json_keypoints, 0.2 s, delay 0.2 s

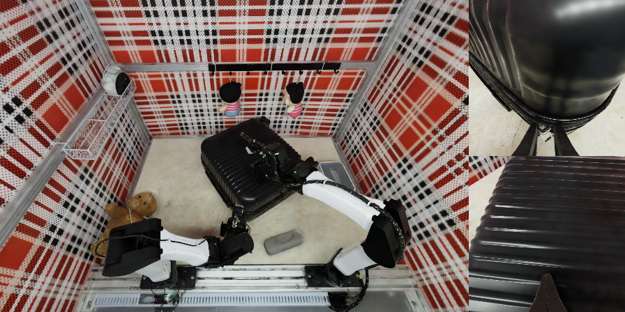R 353 -16 230, 61 48 -63, 62 -78 0, 0. L 199 40 109, 89 -24 -37, -27 -96 -1, 16. Camera -121 55 878, 64 0 -77, -1 -100 -1
{"right": {"points": [279.8, -72.9, 306.6, 346.6, -7.8, 230.4, 359.0, -23.5, 230.5]}, "left": {"points": [91.2, 69.6, 153.5, 193.8, 22.9, 108.4, 203.3, 57.5, 108.7]}}

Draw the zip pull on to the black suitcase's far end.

{"right": {"points": [275.2, -76.5, 288.7, 334.1, -14.5, 204.0, 346.9, -29.8, 204.0]}, "left": {"points": [91.6, 69.0, 155.0, 193.5, 21.1, 109.7, 203.3, 55.2, 109.5]}}
